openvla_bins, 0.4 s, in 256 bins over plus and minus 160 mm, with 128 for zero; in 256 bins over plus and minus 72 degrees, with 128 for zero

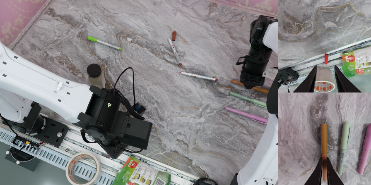R 370 -26 773, 21 53 82, -36 82 -44, 10. L -73 143 649, 0 43 90, 72 63 -30, 41. Camera 703, 0 -44 -90

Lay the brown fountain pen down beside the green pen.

128 128 128 128 128 128 0 128 128 128 128 128 128 116
